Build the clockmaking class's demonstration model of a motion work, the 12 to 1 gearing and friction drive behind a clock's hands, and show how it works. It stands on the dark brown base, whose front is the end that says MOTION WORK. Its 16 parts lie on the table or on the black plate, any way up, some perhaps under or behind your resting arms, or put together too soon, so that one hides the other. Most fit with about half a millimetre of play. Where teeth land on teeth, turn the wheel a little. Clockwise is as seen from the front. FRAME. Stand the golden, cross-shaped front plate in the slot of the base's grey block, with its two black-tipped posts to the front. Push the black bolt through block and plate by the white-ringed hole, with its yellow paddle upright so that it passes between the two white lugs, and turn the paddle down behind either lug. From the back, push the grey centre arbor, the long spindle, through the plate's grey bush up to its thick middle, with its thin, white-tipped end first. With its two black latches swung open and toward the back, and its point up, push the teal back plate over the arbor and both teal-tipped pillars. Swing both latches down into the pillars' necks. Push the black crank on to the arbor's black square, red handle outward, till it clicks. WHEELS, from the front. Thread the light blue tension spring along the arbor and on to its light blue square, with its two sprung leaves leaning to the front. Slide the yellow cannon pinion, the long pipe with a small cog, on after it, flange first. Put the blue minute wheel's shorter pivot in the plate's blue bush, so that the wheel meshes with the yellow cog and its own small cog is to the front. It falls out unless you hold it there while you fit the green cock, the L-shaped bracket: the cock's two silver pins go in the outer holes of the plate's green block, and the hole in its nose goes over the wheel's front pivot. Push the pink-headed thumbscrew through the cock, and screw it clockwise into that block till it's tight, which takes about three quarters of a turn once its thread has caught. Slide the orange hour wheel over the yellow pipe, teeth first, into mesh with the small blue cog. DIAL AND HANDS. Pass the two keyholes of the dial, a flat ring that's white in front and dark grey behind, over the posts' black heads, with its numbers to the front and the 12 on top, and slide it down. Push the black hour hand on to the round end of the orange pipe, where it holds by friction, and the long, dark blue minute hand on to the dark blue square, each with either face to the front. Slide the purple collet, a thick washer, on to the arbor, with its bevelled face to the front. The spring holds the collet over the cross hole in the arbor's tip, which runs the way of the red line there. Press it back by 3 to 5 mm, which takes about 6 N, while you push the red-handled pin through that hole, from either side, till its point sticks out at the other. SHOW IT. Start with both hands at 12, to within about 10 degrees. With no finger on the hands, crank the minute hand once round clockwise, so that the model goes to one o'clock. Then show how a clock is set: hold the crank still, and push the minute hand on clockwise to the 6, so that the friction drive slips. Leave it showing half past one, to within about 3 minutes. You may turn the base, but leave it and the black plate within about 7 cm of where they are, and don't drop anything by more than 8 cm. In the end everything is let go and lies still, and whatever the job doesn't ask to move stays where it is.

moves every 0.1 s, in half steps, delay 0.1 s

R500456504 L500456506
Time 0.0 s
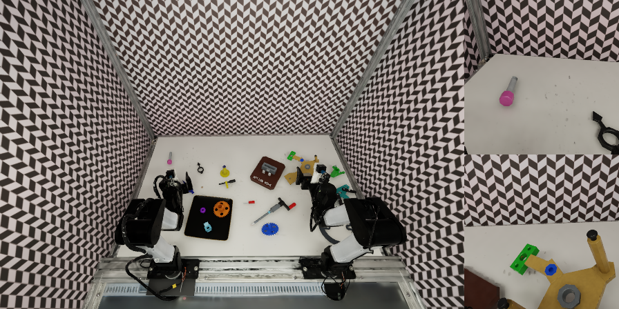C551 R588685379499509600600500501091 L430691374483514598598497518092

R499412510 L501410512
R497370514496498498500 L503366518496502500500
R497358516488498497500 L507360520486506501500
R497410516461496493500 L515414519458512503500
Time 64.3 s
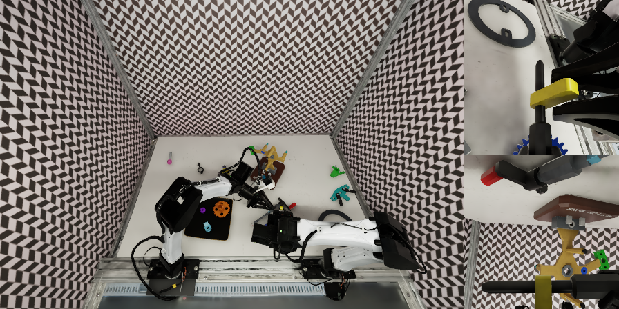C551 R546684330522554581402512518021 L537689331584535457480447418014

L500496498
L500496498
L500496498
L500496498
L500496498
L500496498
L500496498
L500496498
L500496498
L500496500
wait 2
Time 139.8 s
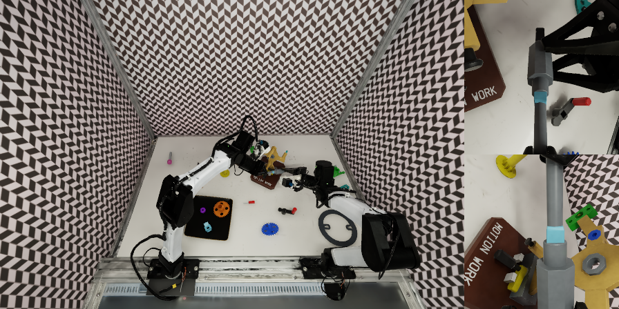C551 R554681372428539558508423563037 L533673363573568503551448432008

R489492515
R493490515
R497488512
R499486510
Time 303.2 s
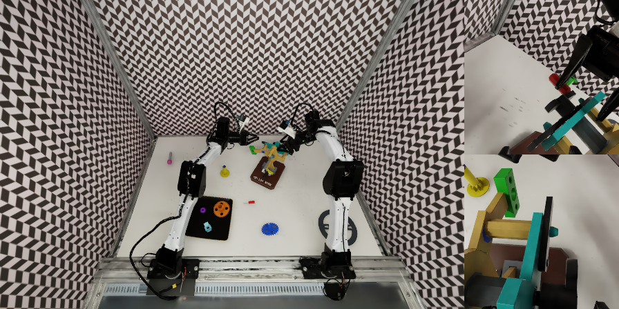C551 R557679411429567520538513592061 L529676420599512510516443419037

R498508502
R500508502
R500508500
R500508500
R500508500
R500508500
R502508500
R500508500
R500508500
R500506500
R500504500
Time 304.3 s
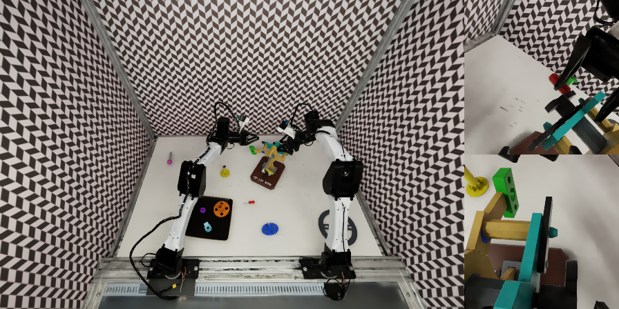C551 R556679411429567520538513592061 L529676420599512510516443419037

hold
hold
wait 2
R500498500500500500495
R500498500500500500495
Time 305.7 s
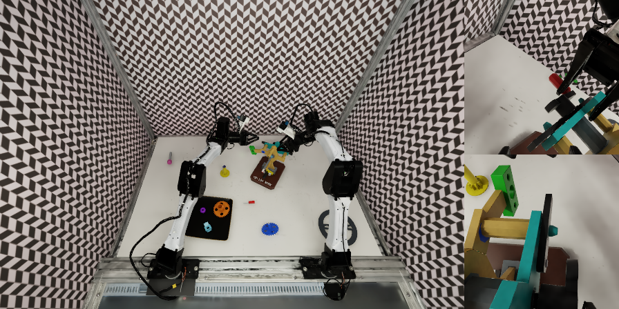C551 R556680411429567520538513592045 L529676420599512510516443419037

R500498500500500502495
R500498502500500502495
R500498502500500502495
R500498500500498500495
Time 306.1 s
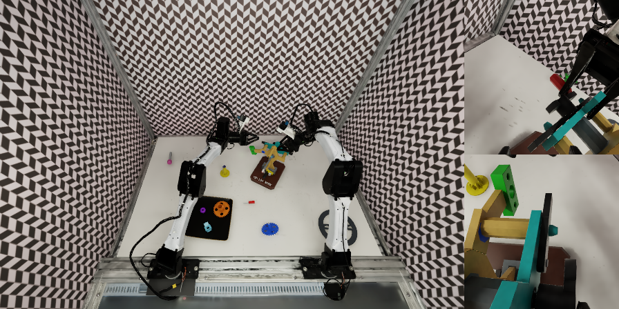C551 R556680410429567519538514592038 L529676420599512510516443419037

R500498502502498500495
R500498502502498502495
R500498502504500502495
R500498502504500502495
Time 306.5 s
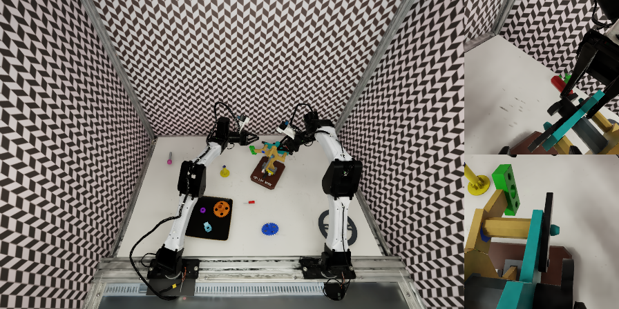C551 R556680410429567519538515591036 L529676420599512510516443419037

R500498502504500502508
hold
hold
hold
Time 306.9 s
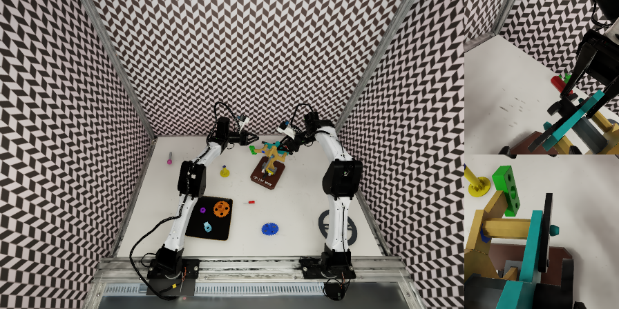C551 R556680410428567519538515591036 L529676420599512510516443419037

hold
hold
hold
hold
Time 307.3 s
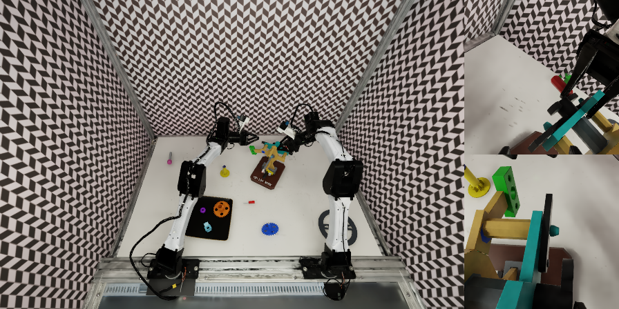C551 R556680410428566519538515591036 L529676420599512510516443419037

R500498502502498498521
R500498502502498498521
R502500500498500498512
R502500496
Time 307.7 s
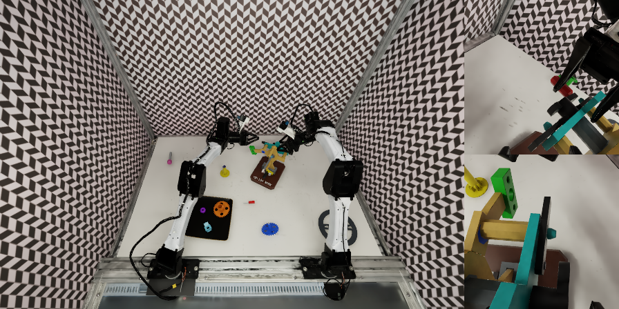C551 R556680411428566521537511592056 L529676420599512510516443419037

R502500496494502498500
R500502496494502498500
R500504496494502500500
R500506496494502500500
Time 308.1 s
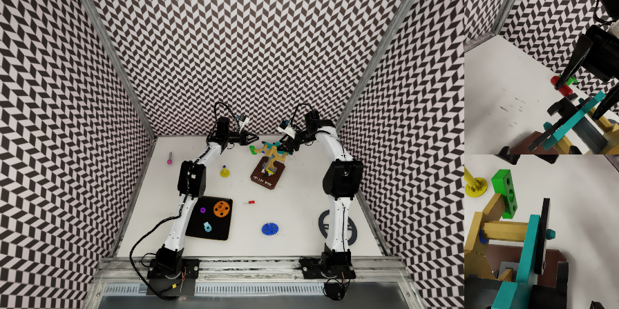C551 R557679411428567521537511592056 L529676420599512510516443419037

R500506496
R500504498
hold
hold
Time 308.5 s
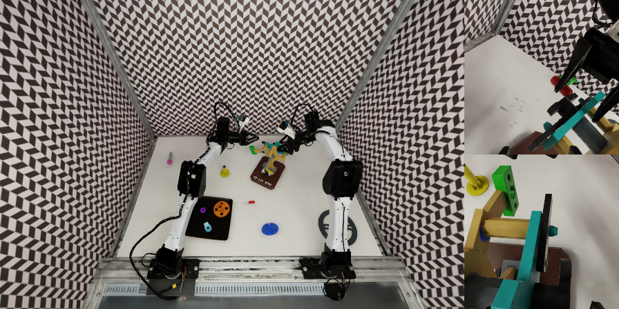C551 R557680411428567520537513592056 L529676420599512510516443419037

hold
R510492497 L515484479507498508500
R520484495 L527468460513496517500
R528478494 L536452445518494525500
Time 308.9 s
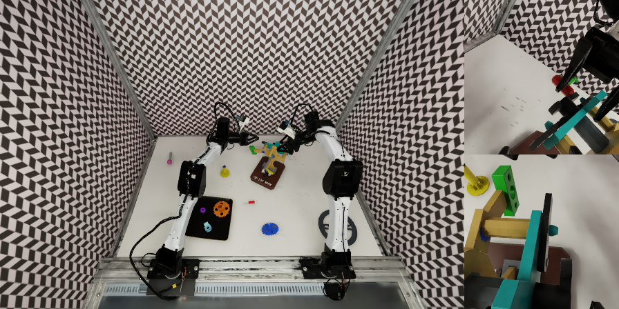C551 R557679410428567519538514592056 L529678419598516512519443420037

R543460489500500502500 L539426425526496528500
R557450484 L534418415530498532500
R561452480 L519436424528498530500
R541470479 L505458427524498534500
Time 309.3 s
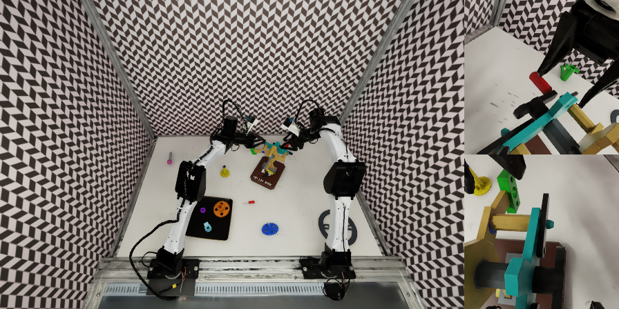C551 R563672410429567522539512591056 L537666407596526514524457413037

R517488479496496504500 L496482422521500539500
R503500486496496506500 L491496428517500537500
R497498490498496506500 L485494423519504539500
R497498492498496506500 L484490411521506539500
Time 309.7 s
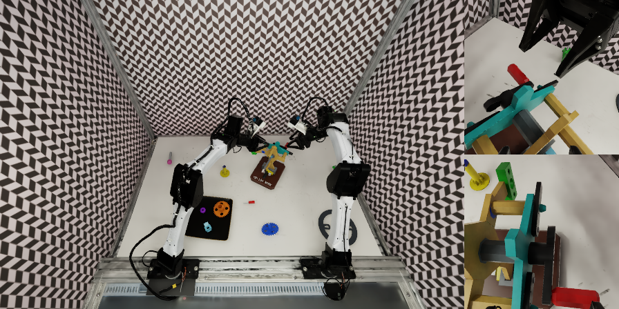C551 R567671409430568521540513591056 L537664397590540516530470409037

R495498492498496506500 L484492417518508535500
R498498494500496506500 L480494413518510535500
L474498414521512537500
L472508422517510535500
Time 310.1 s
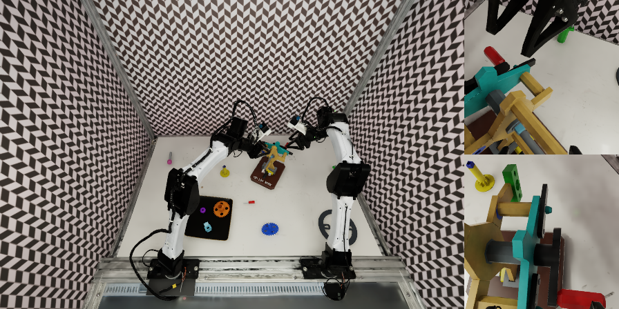C551 R566670408428566520538514592056 L535663385584553516529483406037

L470512418517514537500
L466514414519516537500
L467516424514514533500
L462516418517516535500
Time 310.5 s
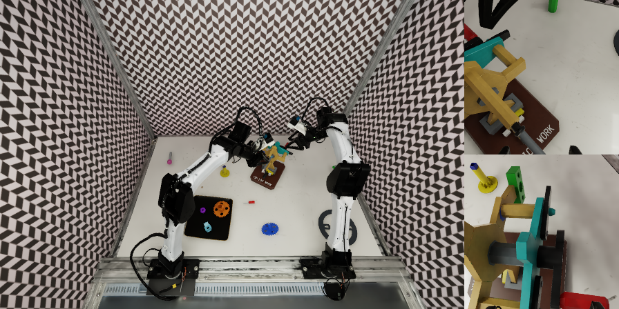C551 R565671408427566519537514592056 L532665373575565514523494403037

L458516419518518535500
L459518427514516531500
L457520425514518533500
L453524425517520535500
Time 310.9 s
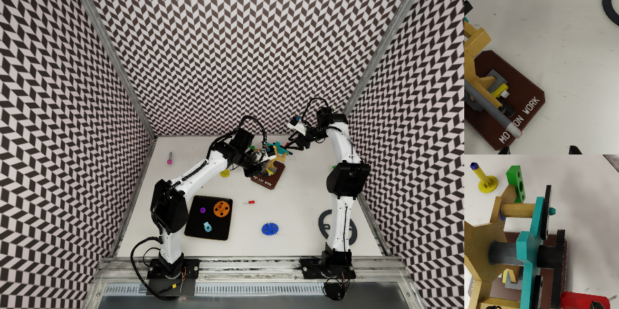C551 R565671408427566519537515592056 L528667363566573514515505401037

L457524431514520531500
L451526427514522533500
L447526430514524533500
L449524437512520529500
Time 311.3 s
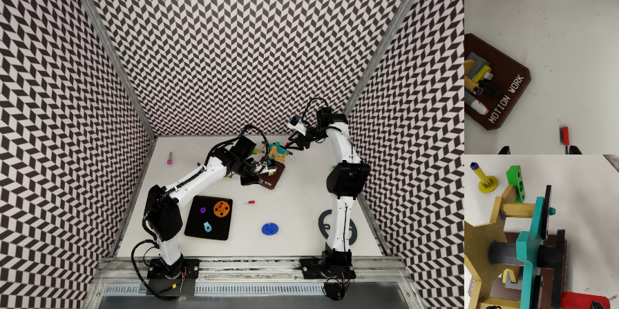C551 R565671408427566519537515592056 L522672354556582513503513401037

L447526434512522531500
L443530432514524533500
L448528440512522529500
L443528438512524531500
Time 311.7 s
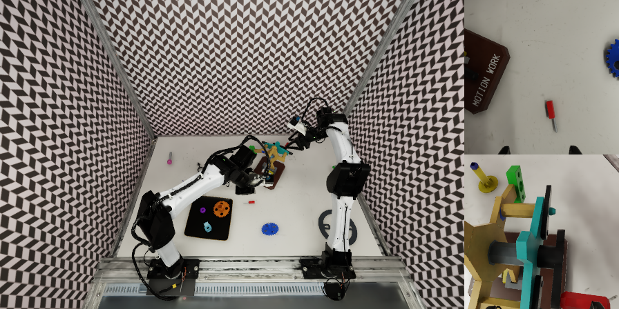C551 R565671408427566519537515592056 L517676344546588512489519402037

L438530440512526533500
L444528448510522529500
L438530444510526531500
L432532443512528533500
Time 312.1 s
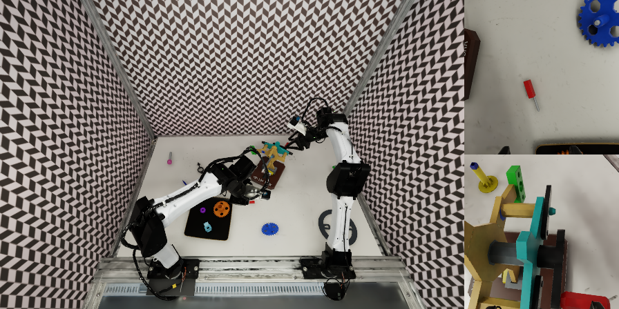C551 R565671408427566519537515592056 L511680338536592513476522406037

L440528450510524529500
L434526449510526531500
L430528449510530533500
L437526456508524530500
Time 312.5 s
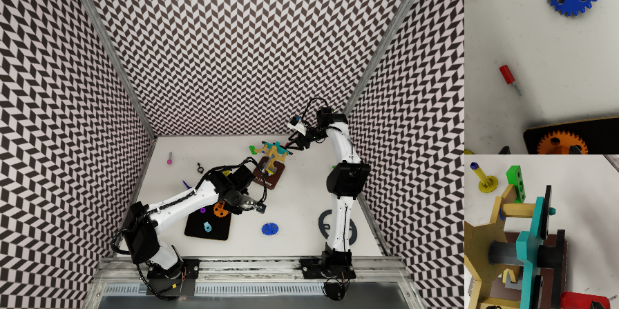C551 R565671408427566519537515592056 L503684331526596514460524411037

L430528453508528533500
L423528453511530535500
L433524459506524530500
L427524459506526532500
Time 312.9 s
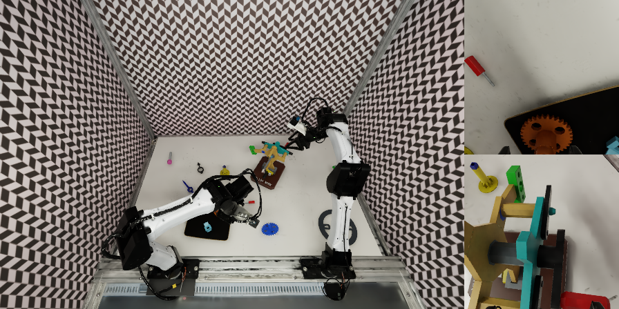C551 R565671408427566519537515592056 L497687326517597516447522418037

L423526461508530533500
L408534452509536541500
L402532453509540543500
L424520467506528534500
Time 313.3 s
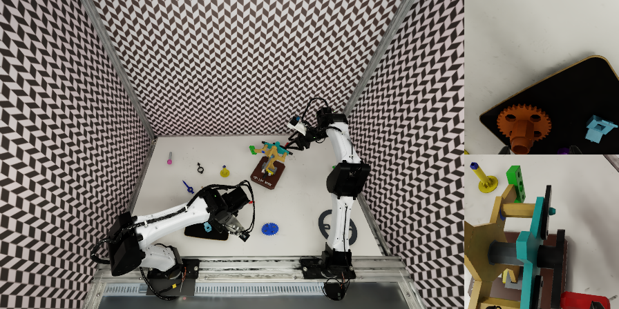C551 R565671408427566519537515592056 L488691320506598519433518428037

L428518473506526532500
L432518477506524532500
L430522475506526532500
L440516480504520526500
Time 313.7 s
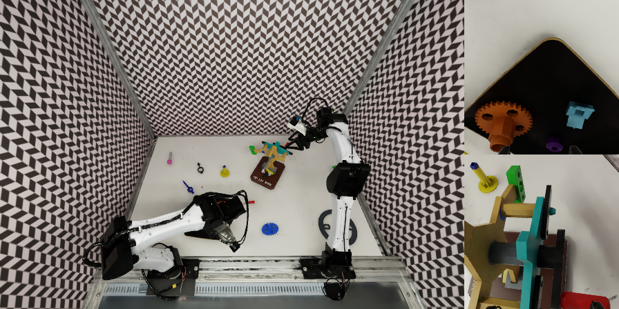C551 R565671408427566519537515592056 L482694317498597522422513438037

L447518488502514522500
L455518491501510520500
L459522491499510518500
L463520493499508516500
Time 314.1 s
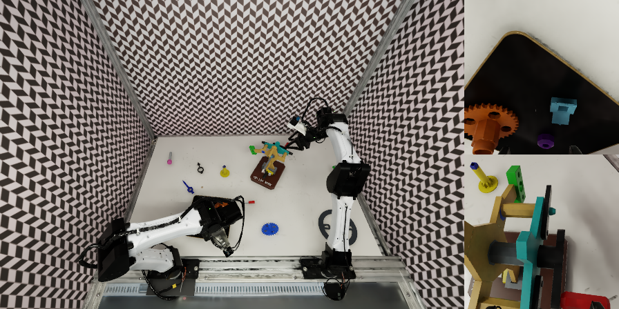C551 R565671408427566519537515592056 L476697316492597524417507444037

L468518494501508512500
L470516496501506512500
L470516494501506512500
L474512496501506510500
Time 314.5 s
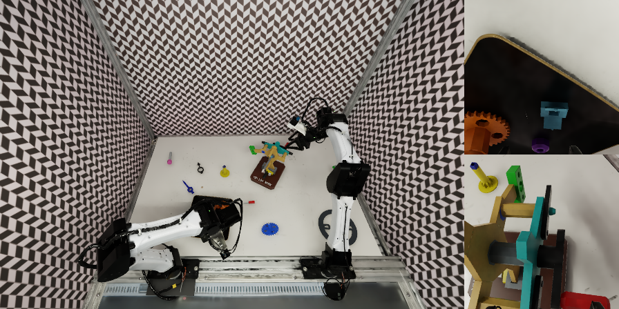C551 R565671408427566519537515592056 L475699315490596525415505447037

L476508496501504508500
L478504496501502508500
L480502495501502508500
L477502494499500508500
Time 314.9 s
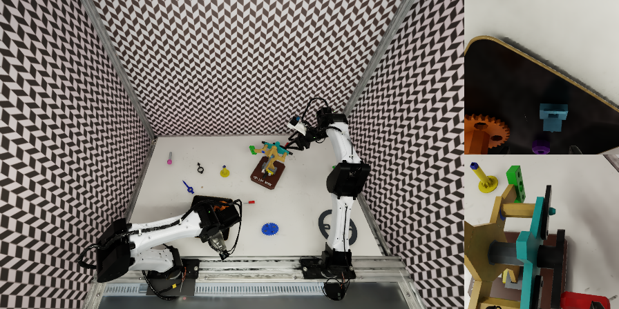C551 R565671408427566519537515592056 L475700315490596526414505449037

L477504494499500508500
L479502493499500508500
L484502495498500506500
L488500495
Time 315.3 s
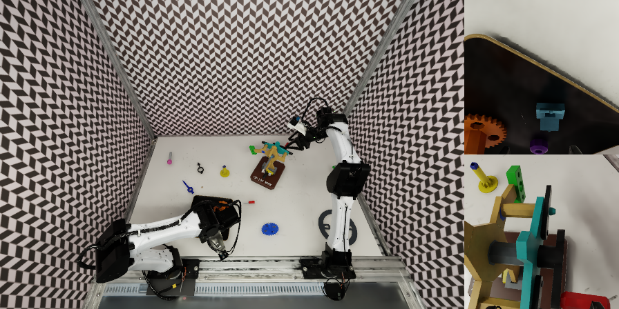C551 R565671408427566519537515592056 L473700315489596526414504449037

L492500497
L494500498
hold
hold
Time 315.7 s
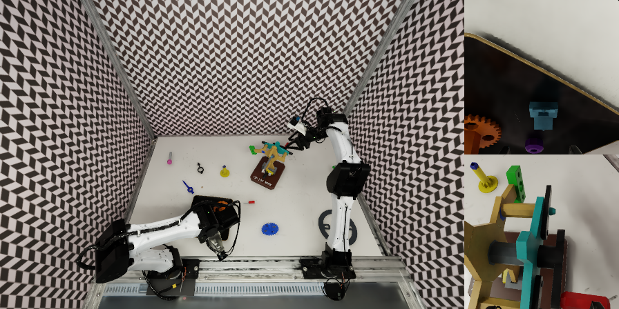C551 R565671408427566519537515592056 L472700315488596526414502449037

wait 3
L502506502
L502512504
L502516506
L507518510
L509518509
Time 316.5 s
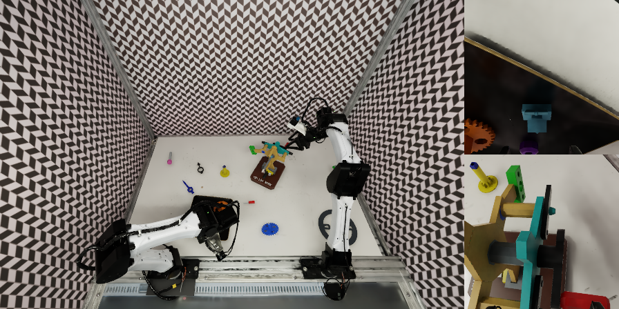C551 R566671408427566519537515592056 L470702315486596525414500448037

L511520509
L511520509
L509520509
L509520511
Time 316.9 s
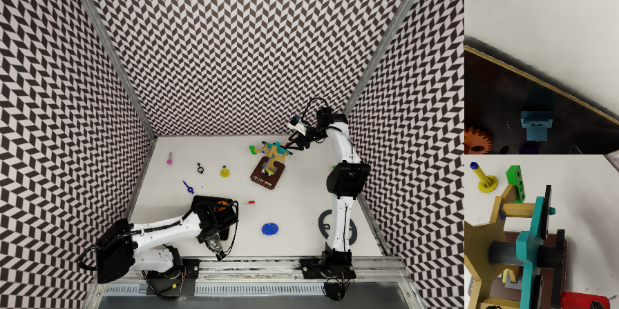C551 R566671408427566519537515592056 L470704316486596525414501448037

L509520511
L511520511
L511520509
L511520509
